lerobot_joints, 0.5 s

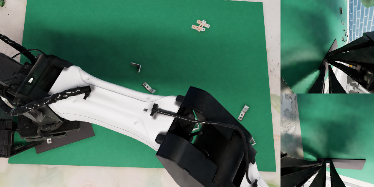R joints 61 131 105 -59 -4 51, 213 106 23, -3 12 -99, 17 -98 -12, 7. L joints -9 88 19 2 56 -14, 194 132 19, 7 -85 -52, -17 -52 84, 7. Camera 1 -3 854, 32 -8 -94, -4 -100 7
{"right_j1.pos": 61.4, "right_j2.pos": 131.1, "right_j3.pos": 105.5, "right_j4.pos": -58.8, "right_j5.pos": -4.1, "right_j6.pos": 50.8, "right_grip.pos": 8, "left_j1.pos": -9.0, "left_j2.pos": 88.3, "left_j3.pos": 19.5, "left_j4.pos": 1.7, "left_j5.pos": 55.9, "left_j6.pos": -14.5, "left_grip.pos": 7}

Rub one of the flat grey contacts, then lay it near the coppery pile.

{"right_j1.pos": 55.2, "right_j2.pos": 123.0, "right_j3.pos": 91.7, "right_j4.pos": -55.5, "right_j5.pos": -3.9, "right_j6.pos": 43.9, "right_grip.pos": 0, "left_j1.pos": -9.2, "left_j2.pos": 89.3, "left_j3.pos": 18.1, "left_j4.pos": 0.1, "left_j5.pos": 50.4, "left_j6.pos": -14.9, "left_grip.pos": 8}
